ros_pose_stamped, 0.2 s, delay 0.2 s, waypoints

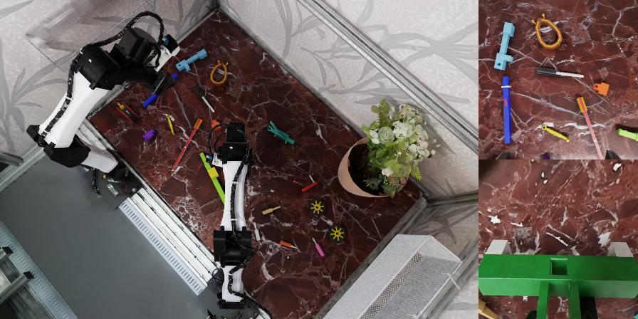R 335 -19 101, 14 -11 -98, 83 56 6, 27. L 330 306 325, 50 -1 -86, 0 -100 1, 60. Camera 179 -152 1166, 15 15 -98, 71 -70 0
right_pose: {position: {x: 0.3346, y: -0.0191, z: 0.1013}, orientation: {x: 0.470, y: 0.878, z: -0.015, w: 0.087}}
right_gripper: {position: 0.0265}
left_pose: {position: {x: 0.3296, y: 0.3060, z: 0.3246}, orientation: {x: 0.965, y: -0.001, z: 0.261, w: 0.003}}
left_gripper: {position: 0.0603}

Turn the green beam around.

right_pose: {position: {x: 0.3396, y: -0.0154, z: 0.0925}, orientation: {x: 0.298, y: 0.946, z: -0.027, w: 0.122}}
right_gripper: {position: 0.0000}
left_pose: {position: {x: 0.3294, y: 0.3062, z: 0.3248}, orientation: {x: 0.964, y: -0.002, z: 0.264, w: -0.001}}
left_gripper: {position: 0.0595}
